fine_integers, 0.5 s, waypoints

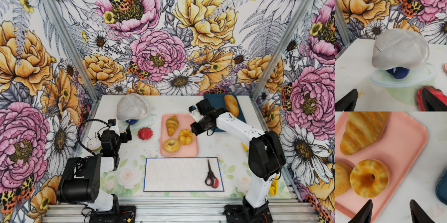R 399 -108 106, 35 21 -91, 52 -86 0, 54. L 399 319 120, 96 1 -27, 3 -100 6, 93. Camera -131 53 886, 65 0 -76, 0 -100 -1
39910,-10801,10553,-28560,-7970,-6180,5438,39855,31927,12007,24746,882,18792,9296

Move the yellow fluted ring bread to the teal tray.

37825,-10059,10221,-28642,-8273,-5537,5426,39857,31924,12013,24745,878,18792,9300
